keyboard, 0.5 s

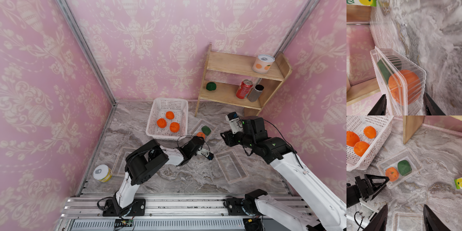R 275 569 345, -21 72 66, 95 -1 31, 51. L 174 744 392, 55 50 67, -33 87 -38, 52. Camera 798, 0 77 63, 100 0 0

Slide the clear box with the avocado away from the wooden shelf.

R> x1 L> d1 f1 x7
